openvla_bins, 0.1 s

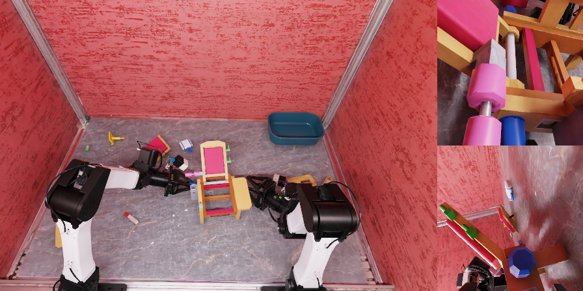R 115 143 925, -70 -41 58, 0 81 58, 50. L -106 147 933, 92 24 30, 11 59 -80, 18. Camera 872, 2 -63 -78

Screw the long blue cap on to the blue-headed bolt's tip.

126 127 130 128 128 128 149 128 128 128 128 128 128 32
